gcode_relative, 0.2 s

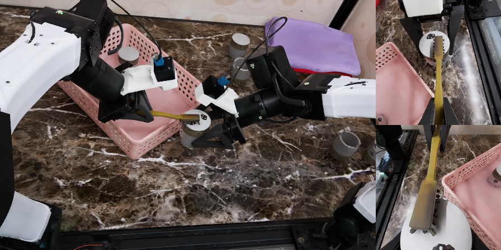R 195 7 135, -1 82 -57, 100 1 -1, 55. L 193 112 185, 0 -71 -70, -100 6 -6, 10. Camera -251 195 703, 61 -23 -76, -13 -97 19

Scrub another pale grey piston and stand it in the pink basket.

T1 G91 G1 X0.1 Y1.1 Z1.1 A0.4 B-0.3 C0.2 S13.9
T2 G91 G1 X-0.4 Y-0.2 Z0.1 A0.0 B0.0 C0.0 S0.0
